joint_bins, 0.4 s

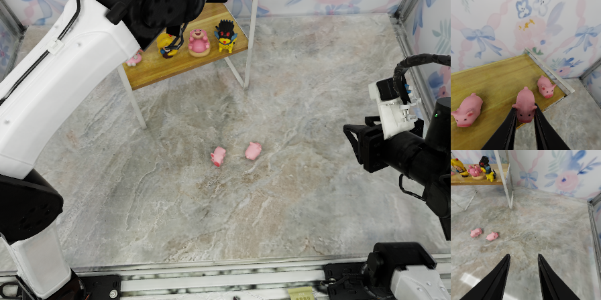R joints -2 37 37 -35 -17 -12, 248 -263 192, 78 27 -57, 33 -94 0, 42. L joints -43 111 125 -42 -33 -17, 456 14 373, 91 -10 -40, -11 -99 1, 28. Camera -41 -4 701, 45 -2 -89, -5 -100 0

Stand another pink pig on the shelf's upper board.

128 128 128 129 129 130 118 131 132 128 132 128 130 67
